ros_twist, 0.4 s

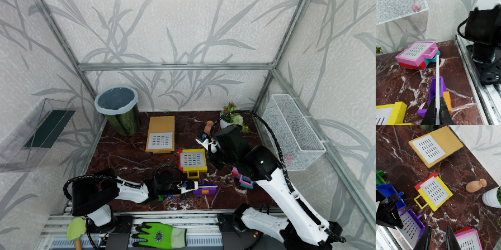R 210 -150 328, 56 37 -74, 74 -62 25, 17. L 132 -115 130, 9 -96 -25, -97 -3 -22, 4. Camera -116 -58 893, 64 -1 -77, -1 -100 0

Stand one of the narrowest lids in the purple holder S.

right_twist: {linear: {x: 0.000, y: 0.000, z: 0.000}, angular: {x: 0.00, y: 0.00, z: 0.00}}
right_gripper: {position: 0.018}
left_twist: {linear: {x: 0.002, y: 0.002, z: -0.002}, angular: {x: 0.02, y: 0.00, z: 0.01}}
left_gripper: {position: 0.018}
